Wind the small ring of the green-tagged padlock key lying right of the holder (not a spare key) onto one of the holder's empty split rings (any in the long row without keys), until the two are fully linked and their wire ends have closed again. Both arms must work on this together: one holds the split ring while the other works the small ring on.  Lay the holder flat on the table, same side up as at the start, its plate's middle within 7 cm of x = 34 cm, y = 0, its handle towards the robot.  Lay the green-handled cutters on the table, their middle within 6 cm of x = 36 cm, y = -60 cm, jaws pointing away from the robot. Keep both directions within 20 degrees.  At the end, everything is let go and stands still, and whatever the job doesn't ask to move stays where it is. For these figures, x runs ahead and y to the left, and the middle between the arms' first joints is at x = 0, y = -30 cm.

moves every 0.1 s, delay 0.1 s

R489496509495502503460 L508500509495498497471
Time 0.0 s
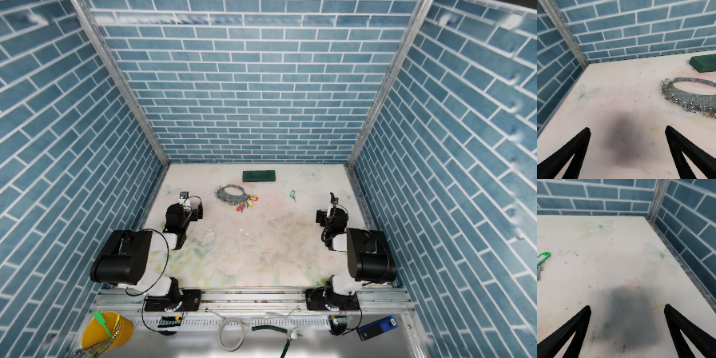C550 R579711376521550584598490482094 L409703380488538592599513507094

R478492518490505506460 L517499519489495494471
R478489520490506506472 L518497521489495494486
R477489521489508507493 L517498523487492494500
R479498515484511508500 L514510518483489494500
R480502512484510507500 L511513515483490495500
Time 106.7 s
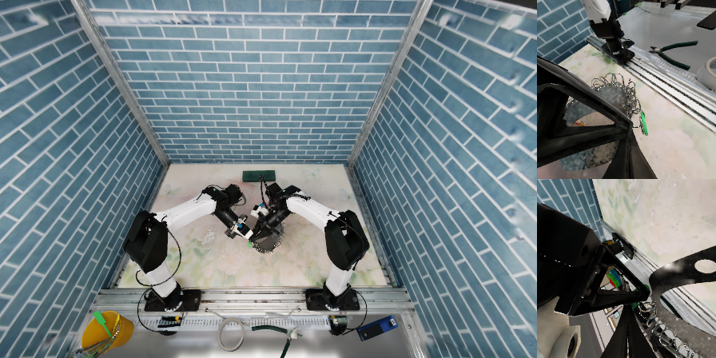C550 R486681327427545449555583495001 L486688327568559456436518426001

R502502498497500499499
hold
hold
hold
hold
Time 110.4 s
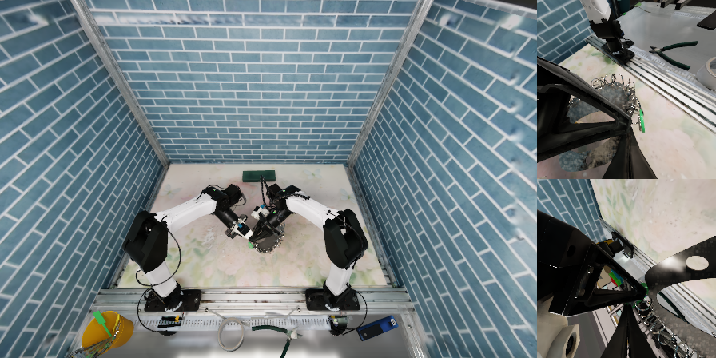C550 R487682326427545448556583492001 L486688327568559456436518426001

hold
hold
hold
hold
hold
hold
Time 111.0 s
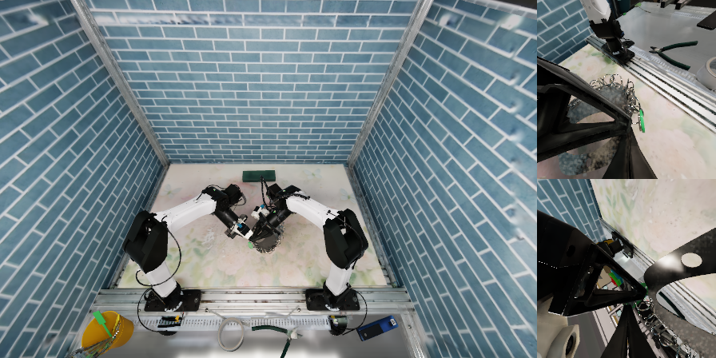C550 R487682326427545448556583492001 L486688327568559456436518426001

hold
hold
hold
hold
hold
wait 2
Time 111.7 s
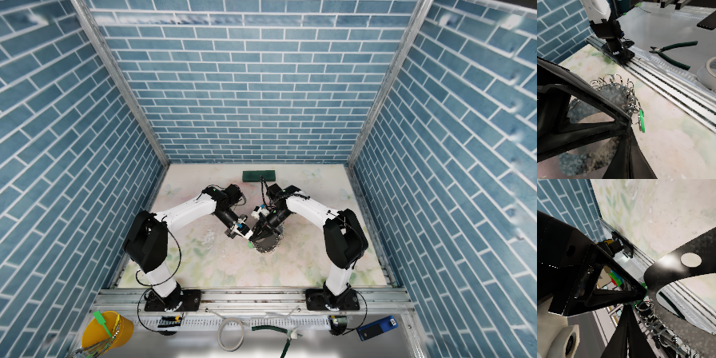C550 R487682326427545448556583492001 L486688327568559456436518426001

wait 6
R501502502
R502503504500499501499
R503503505
R503504507500498502499
R502504507
R500504506
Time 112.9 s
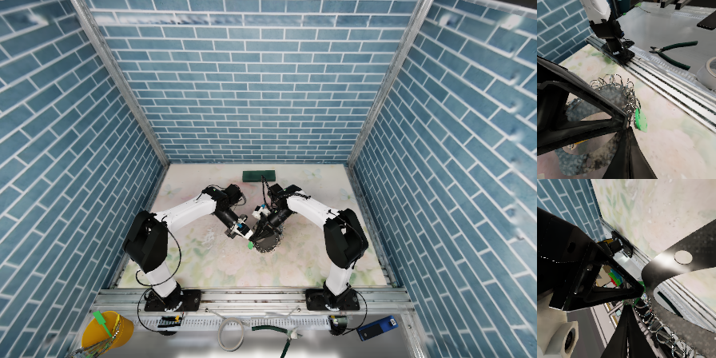C550 R488682327427544448555583493001 L486688327568559456436518426001

R498502505
R498501505
R497501505
R497501505
R498501504
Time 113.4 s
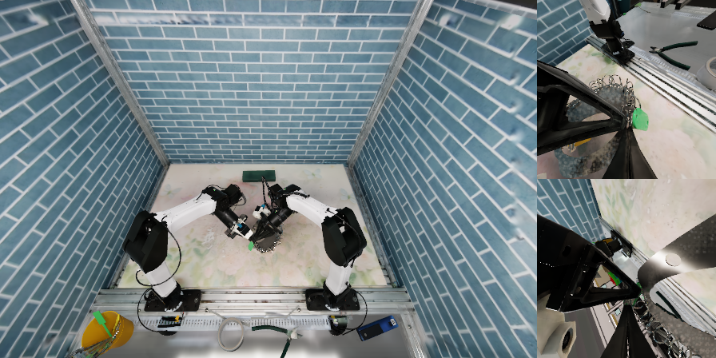C550 R488683327428544447555583494001 L486688327568559456436518426001

R499500503
R499500503
hold
hold
hold
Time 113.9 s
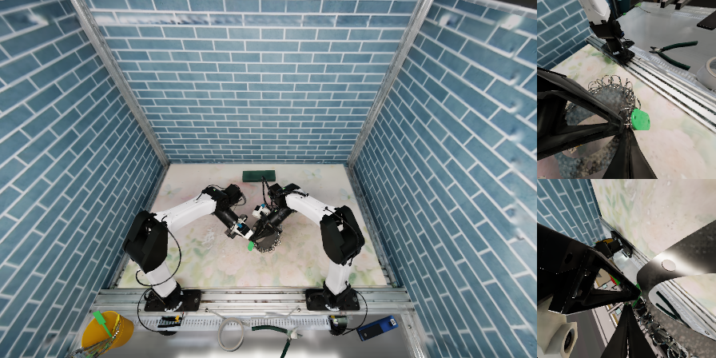C550 R488683328428544447555583494001 L486688327568559456436518426001

hold
hold
hold
hold
hold
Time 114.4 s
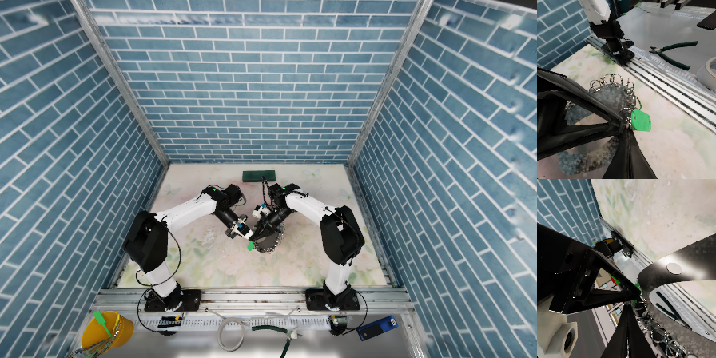C550 R488683328428544447555583494001 L486688327568559456436518426001

hold
hold
hold
hold
hold
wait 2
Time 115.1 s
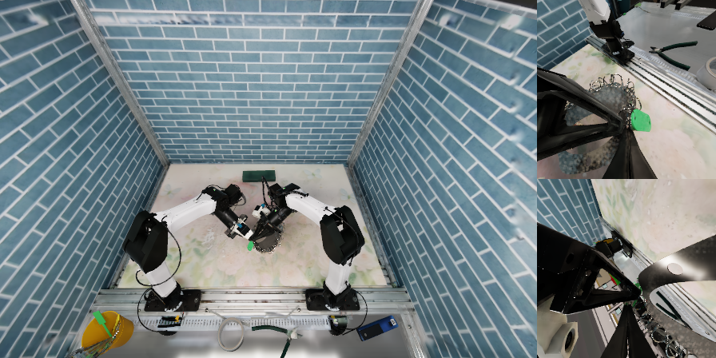C550 R488683328427543447555583493001 L486688327568559456436518425001

hold
hold
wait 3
R500501500
R501502500
R501503499
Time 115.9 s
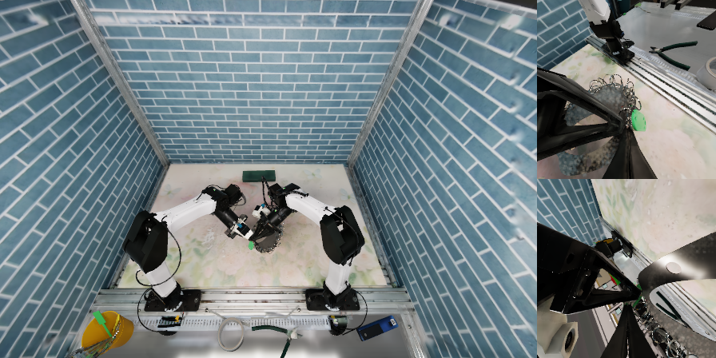C550 R488683328427543447555583493001 L486688327568559456436518425001

R501504499
R502504499
R502504499
R502504499
R502504499
R502504499
R502504499
R502504498
R501504498
R501503498
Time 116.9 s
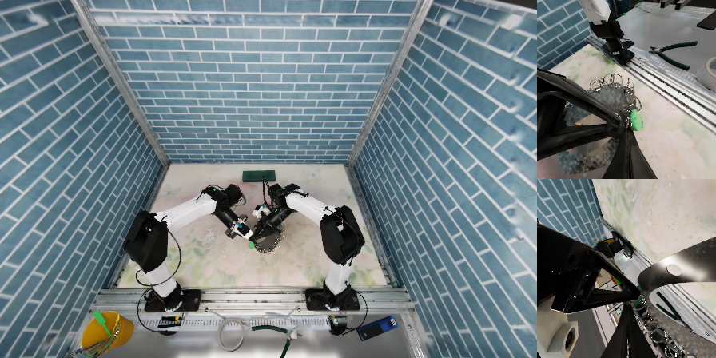C550 R488683328427543447554584493001 L486688327568559456436518425001

R501502499
hold
hold
hold
hold
R500501499
R500502499
R500502499
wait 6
R501501500504505498499
R502501500506510498499
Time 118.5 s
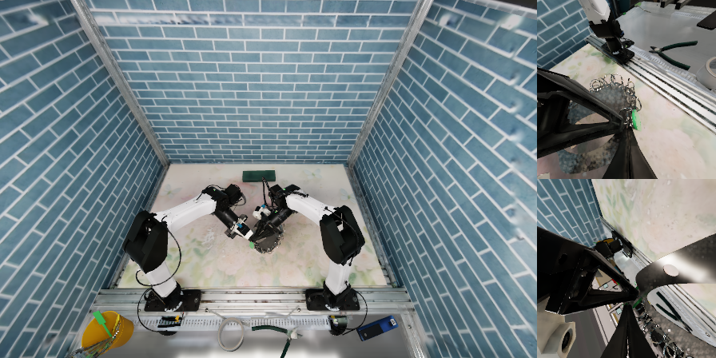C550 R488684328426542447554584492001 L486688327567559456436518426001

R503500501510514497499
R502498505512515497499 L500498499
R500499507513516496499 L499498499
R497497509513517497499
R497497509513518497499
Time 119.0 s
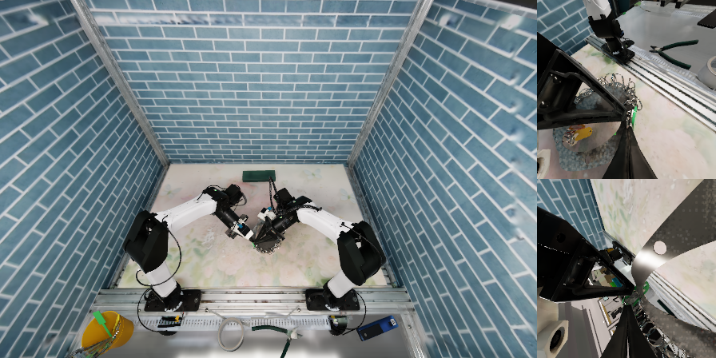C550 R490684325420548464553584492001 L487688327568559456435519426001

R497497510512519497499
R497497511512519497499
R497497511512520497499
R498497511509515498499
R498497511506511498499
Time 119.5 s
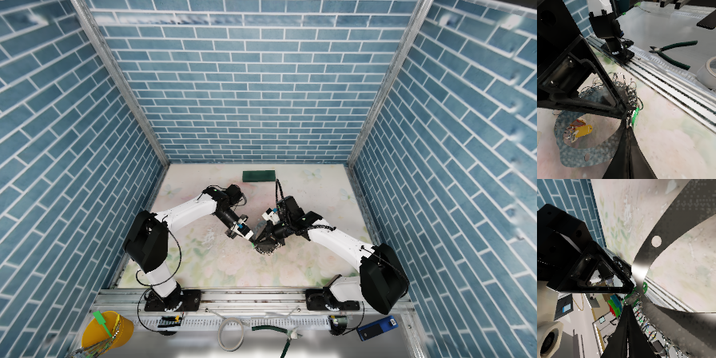C550 R490684325416553486554584493001 L486688326567559455435518426001

R498498511504507499499
R498498509504505499499
R499498508504504499499
R499498507504503499499
R499497506504503500499
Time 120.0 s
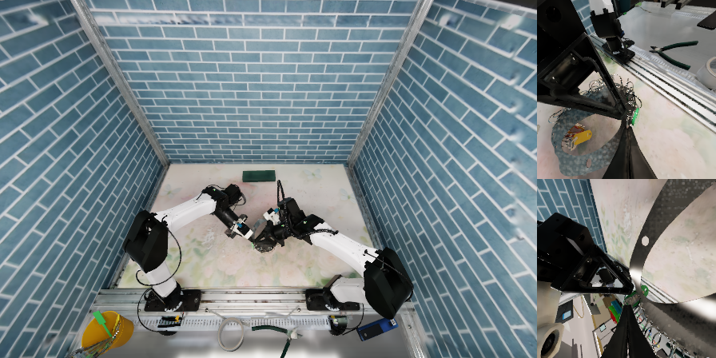C550 R490684326416553489554584491001 L486688327568559456436518425001

R500497506504502500499
R500498505503502500499
R500498504
R500498503
R500499502
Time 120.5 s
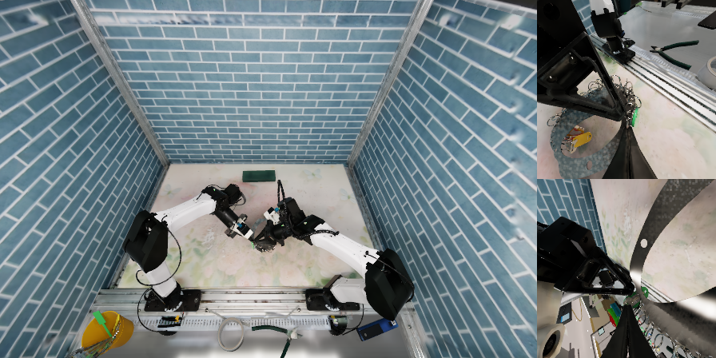C550 R490683327416554492554584492001 L486688327568559456436518425001

R500499502
hold
hold
hold
hold
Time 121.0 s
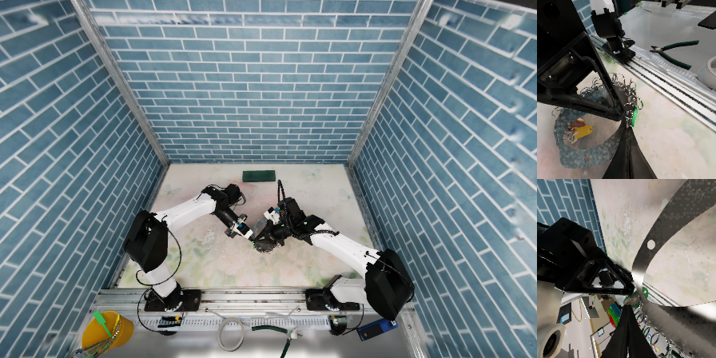C550 R490683327416554492554584492001 L486688327568559456436518425001

hold
hold
hold
hold
hold
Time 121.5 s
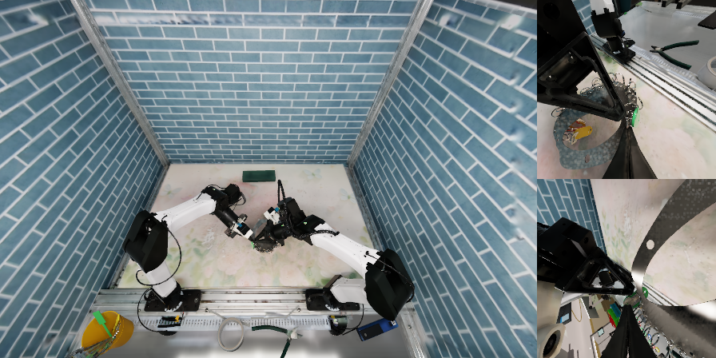C550 R490683327416554492554584492001 L486688327568559456436518425001

hold
hold
hold
hold
hold
